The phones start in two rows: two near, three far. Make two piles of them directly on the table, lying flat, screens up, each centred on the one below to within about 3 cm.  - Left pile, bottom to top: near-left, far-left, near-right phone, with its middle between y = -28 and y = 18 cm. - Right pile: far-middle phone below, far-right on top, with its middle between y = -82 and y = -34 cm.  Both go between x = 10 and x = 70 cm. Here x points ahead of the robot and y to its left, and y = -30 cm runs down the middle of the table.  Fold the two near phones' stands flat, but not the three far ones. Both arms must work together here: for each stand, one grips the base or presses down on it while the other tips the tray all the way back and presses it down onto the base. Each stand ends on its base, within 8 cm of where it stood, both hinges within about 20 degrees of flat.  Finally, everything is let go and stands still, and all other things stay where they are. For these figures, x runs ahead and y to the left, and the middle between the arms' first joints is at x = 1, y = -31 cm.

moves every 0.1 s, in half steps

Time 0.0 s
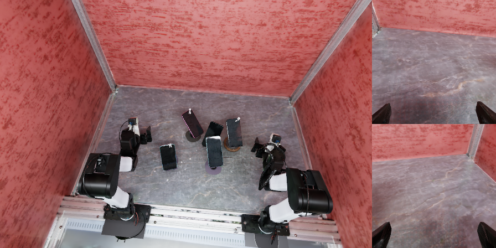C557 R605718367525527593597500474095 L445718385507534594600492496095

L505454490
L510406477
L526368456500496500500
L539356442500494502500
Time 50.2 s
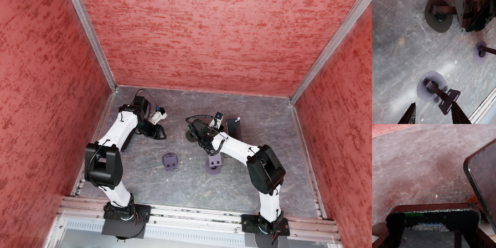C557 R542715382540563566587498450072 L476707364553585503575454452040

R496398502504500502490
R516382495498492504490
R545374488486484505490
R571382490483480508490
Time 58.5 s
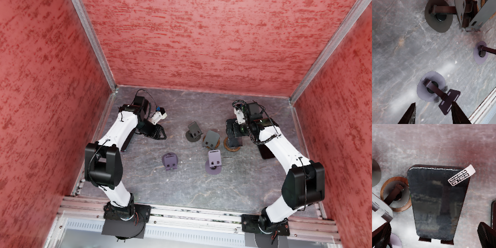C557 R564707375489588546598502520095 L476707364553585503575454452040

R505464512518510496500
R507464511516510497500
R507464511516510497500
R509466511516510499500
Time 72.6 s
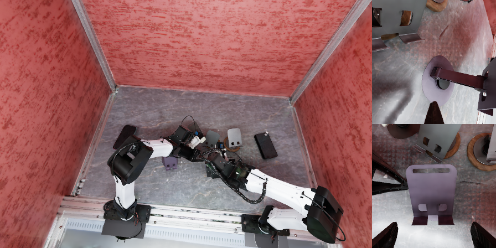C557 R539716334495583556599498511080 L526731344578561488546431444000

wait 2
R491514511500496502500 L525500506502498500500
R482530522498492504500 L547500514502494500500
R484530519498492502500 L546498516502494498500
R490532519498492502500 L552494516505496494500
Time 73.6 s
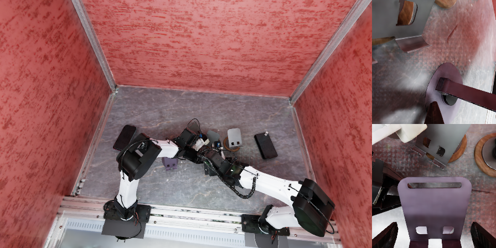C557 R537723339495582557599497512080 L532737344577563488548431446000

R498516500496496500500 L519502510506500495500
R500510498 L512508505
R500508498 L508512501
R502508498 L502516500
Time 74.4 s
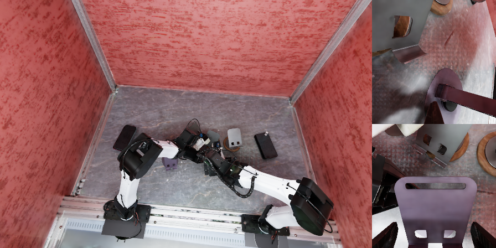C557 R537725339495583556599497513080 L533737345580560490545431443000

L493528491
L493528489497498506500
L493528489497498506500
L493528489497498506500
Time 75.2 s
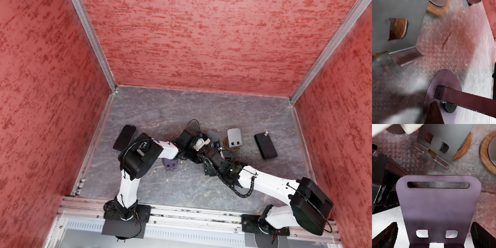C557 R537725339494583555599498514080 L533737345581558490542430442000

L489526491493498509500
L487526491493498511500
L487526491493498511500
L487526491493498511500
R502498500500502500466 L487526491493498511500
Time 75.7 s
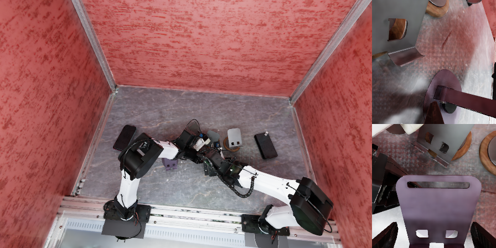C557 R537725339494583555599498514080 L533737345581558490542430442000

R502498500500500500466 L487526491493498511500
R502498500500500500482 L487526491493498511500
R500500498500500500488 L487526491493498511500
R500500498500500500488 L487526491493496511500
R500500498498500500488 L487526491493496511500
R500498500514502503490 L487526491493496511500
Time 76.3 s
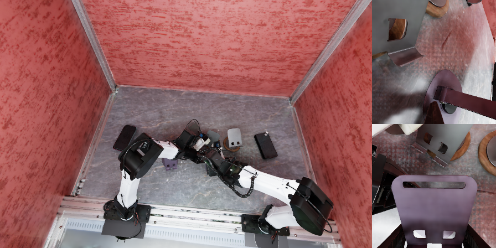C557 R537725339494583555599498513058 L534737345581557490542430442000

R498498500531504505490 L487526491495498510500
R502500498543504506490 L487526491495498510500
R502500498549506506490 L487526491495498510500
R502500498551506508490 L487526491495498510500
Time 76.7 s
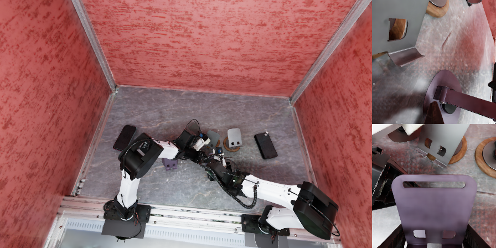C557 R537726338492574567599499513058 L534737345581557490542430442000

R502500498553506507490 L487526491495498510500
R500498498553504509490 L487526491495498510500
R498494498553504509490 L487526491495498510500
R498492498553504511490 L487526491495498510500
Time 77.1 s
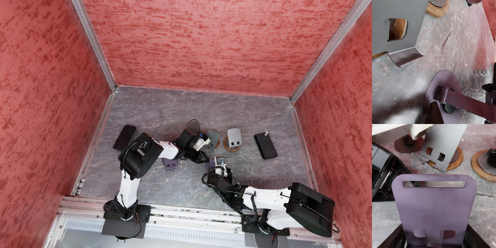C557 R538728335489553584599499513058 L534737345581557490542430442000

R498488498551506514490 L487526491495498510500
R500492500541504509490 L487526491495498510500
R502492500533504507490 L487526491495498510500
R502494500524502504490 L487526491495498510500
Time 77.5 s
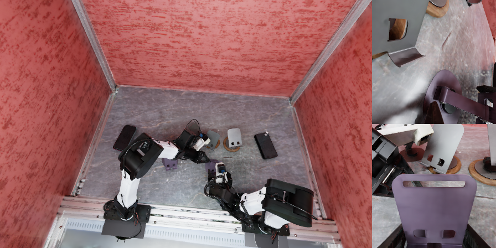C557 R538730334488537592599499514058 L534737345581557490542430442000

R504496500520504502490 L487526491495498510500
R504494502514504501490 L487526491495498510500
R504498502506504497490 L487526491495498510500
R504504502500502496490 L487526491495498510500
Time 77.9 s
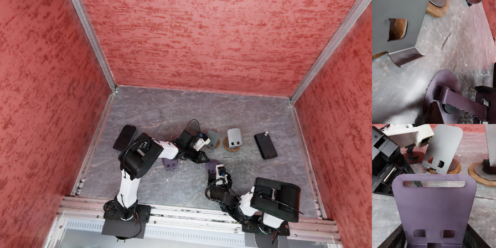C557 R538731333487532594599499514058 L534737345581557490542430442000

R504510502497502492490 L487526491495498510500
R504510500497502492490 L487526491495498510500
R502510498497500492490 L487526491495498510500
R502510498497500492490 L487526491495498510500
R504510500497500492490 L487526491495498510500
R504510500497500492490 L487526491495498510500
R502510498497500492490 L487526491495498510500
R502510498497500492490 L487526491495498510500
R502508498497500492490 L487526491495498510500
R504508500497500492490 L487526491495498510500
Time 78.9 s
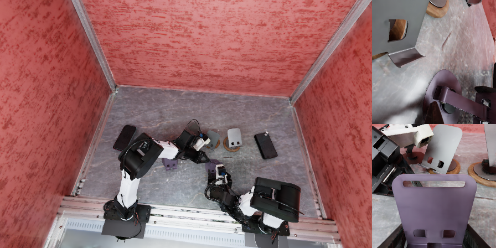C557 R538731334488532594599499513058 L534737345581557490542430442000

R504510498497500494490 L487526491495498510500
R504510498497498494490 L487526491493498511500
R504508498497498494490 L487526491493498511500
R504508498497498494490 L487526491493498511500
R502508496497498494490 L487526491495498510500
R507520491487498489490 L487526491493498511500
R513530487477496484490 L487526491493498511500
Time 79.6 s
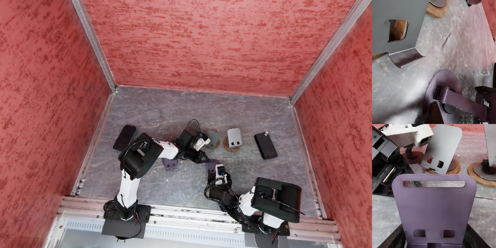C557 R538731334489533594599498512058 L534737345581557490542430442000

R518542480466496481490 L487526491493498511500
R524554476460494477490 L487526491493498511500
R525556470450494476490 L487526491495498510500
R529558465442494477490 L485526491495498510500
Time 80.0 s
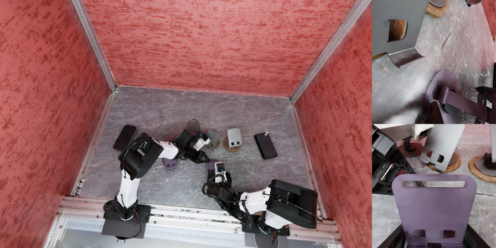C557 R538731334490544589599497512058 L534737345581557490542430442000

R529556461434494478490 L485526491493498511500
R530556457432494478490 L485526491493498511500
R532554455430494478490 L487526491495498510500
R532552453428494478490 L487526489493498511500
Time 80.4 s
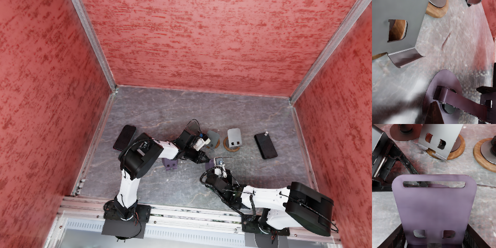C557 R538731333492564576599497513058 L534737345581557490542430442000

R532550451426496478490 L487526491493498511500
R530548449426496480490 L485526491493498511500
R530546447428496480490 L487526491493498511500
R530542447430496482490 L487526491493498511500
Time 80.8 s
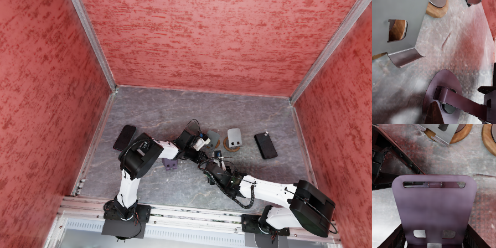C557 R538731333494582557599498513058 L534737345581557490542430442000

R528540447430496482490 L487526491493498511500
R527536445432494484490 L487526491495498510500
R525534446434494484490 L485526491493498511500
R526530448437494485490 L485526491493498511500
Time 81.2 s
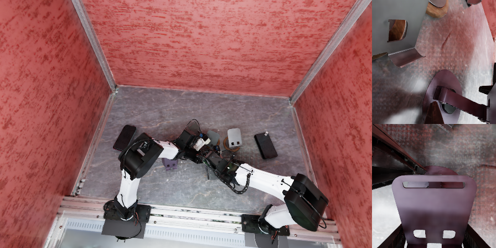C557 R538732332497593536599498513058 L534737345581557490542430442000

R520528454443496487490 L487526491495498510500
R517524460449498488490 L487526489493498511500
R515534469465498489490 L487526491493498511500
R514542477481500492490 L485526491493498511500
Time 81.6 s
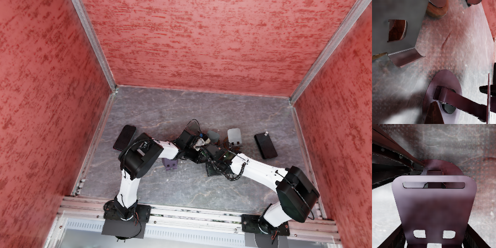C557 R538732332499598521599498513058 L534737345581557490542430442000

R514548481493500493490 L485526491495498510500
R513552485497500494490 L487526491493498511500
R513550489508502495490 L487526491493498511500
R508540497520502498490 L485526491493498511500
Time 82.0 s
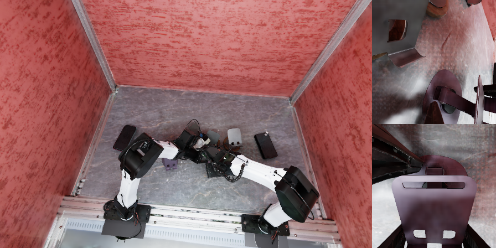C557 R538734331498598522599499514058 L534737345581557490542430442000

R506534499530504499490 L487526491495498510500
R504528504534504501490 L487526491495498510500
R509532493526502498490 L487526491495498510500
R515536485518500496490 L485526491493498511500
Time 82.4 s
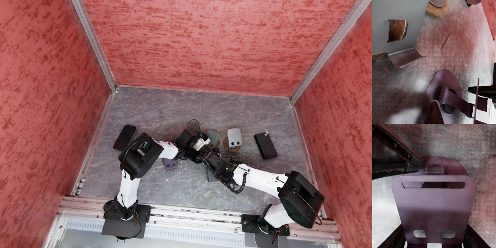C557 R538737331497593536599498513058 L534737345581557490542430442000

R516534479499498494490 L485526491493498511500
R518530472483498491490 L485526491493498511500
R519528468471498490490 L487526489493498511500
R523530462463498487490 L487526489493498511500
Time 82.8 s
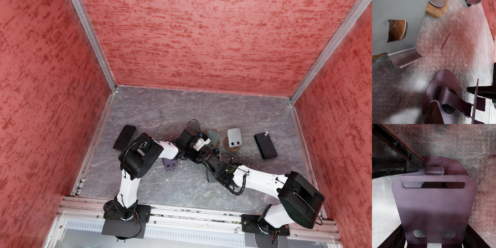C557 R538737331497593536599498513058 L534737345581557490542430442000

R521526460453496488490 L487526489493498511500
R519524460447496489490 L485526491493498511500
R515520467447498489490 L485526491493498513500
R514518471455498490490 L485526491493498513500
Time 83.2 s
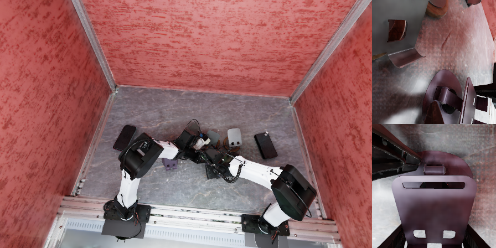C557 R539737330500598520599498513058 L534737345581557490542430442000

R512518475463498491490 L487526491493498511500
R510518481479498494490 L485526491493498511500
R507516487490498497490 L485526491493498511500
R505516494498500498490 L485526491493498513500
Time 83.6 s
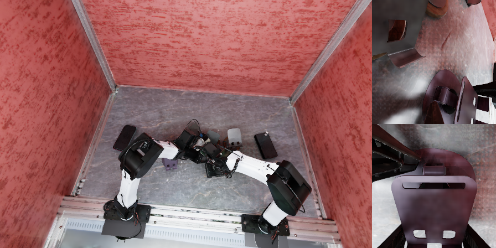C557 R539737330501599511599497514058 L534737345582557490542430442000

R504516496 L487526489493498513500
R504516496 L487526489493498511500
R504516496 L485526491493498511500
R504516496 L485526491493498513500
R504516496 L485526491493498513500
R504516496 L485526491493498511500
R505516494 L485526491493498511500
R505516494 L485526491495498510500
R505516494 L487526489495498510500
R505516494 L487526489493498513500
R505516494 L485526491493498513500
R505516494 L485526491493498511500
R505516494 L485526491493498511500
R505516494 L485526491495498510500
R502508498500500498490 L487526491495498510500
R500500500 L487526491493498511500
R500500500500500500514 L485526491493498511500
R500498502500500500510 L485526491493498511500
R496484502502500502507 L490508495495498510500
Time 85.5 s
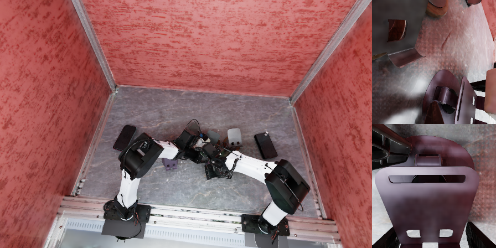C557 R540739328504600507599495514069 L534737345582557490542430442000

R487460511507502507500 L494488499495498510500
R483430515511502509500 L488482499495498510500
R482404520513502511500 L484474497495498510500
R468388525531500515500 L464458499499498508500
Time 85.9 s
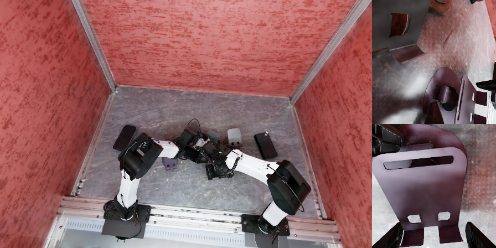C557 R541734327506600504599493515068 L533737345579560488545430445000

R458388526548500518500 L448442498
R450410524556500517500 L445420519
R444430529556502517500 L457398538507502493500
R445446535556508517500 L477372554513504485500
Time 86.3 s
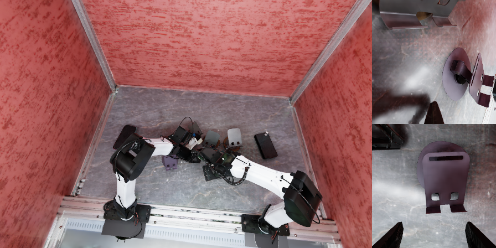C557 R536725325502598519598494519068 L522737345573567487554432451000

R457456538546510516500 L502374548516508479500
R449454541548510520500 L492374543514508477500
R441452543550510524500 L475380536508506477500
R431452538556508525500 L458378544504504478500
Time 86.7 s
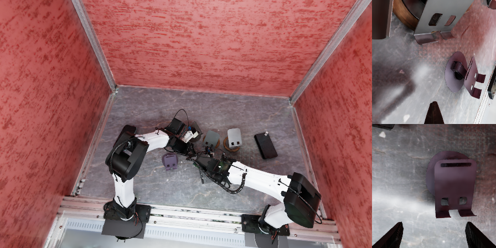C557 R531725326502594533598491520068 L515730352571569487558432454000

R439450539548508526500 L475384538510506477500
R439450541549508528505 L473390530508506477500
R436450544551510528505 L462400523504504478500
R427454538555508527500 L446402525500502478500
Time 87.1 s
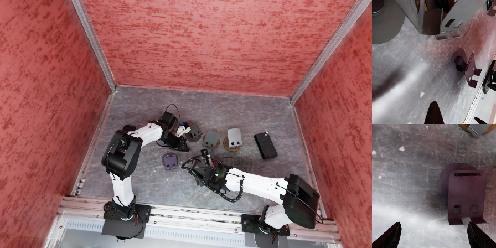C557 R527724326499589545597490520072 L507727355571569485559431459000

R437454536547508528500 L462406527506500477500
R439460537547510528500 L462416521506502479500
R437460540549510528500 L457426516504502480500
R425460537553508530500 L443430519502500480500
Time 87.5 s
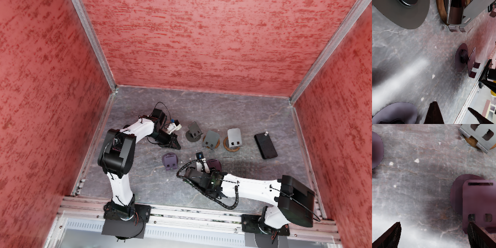C557 R520725327496581559597489522072 L495724358571569483561428467000

R437458534545508528500 L458434524504498480500
R437454534547510532500 L461448515502498482500
R433450534549510534500 L459460510500498482500
R426454530553508534500 L445468511497496484500
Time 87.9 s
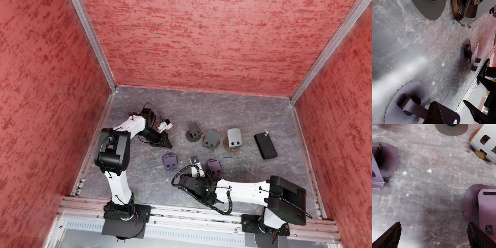C557 R513727328493571570597488522072 L484724358571568482563427473000

R438452529545508532500 L457464516501496484500
R438448531547508534505 L460472507503496484500
R434446530549508534505 L460482499503496486500
R426450526553506534500 L449494494499494488500
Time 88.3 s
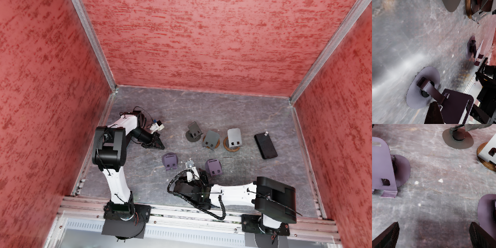C557 R508728329490562578597489521077 L476725358572567481563425479000

R440448523543506530500 L461494495499494488500
R434446524545506534500 L478506478497494490500
R428444524547506536500 L493510468499496494500
R423450521547506534500 L497516466499494494500
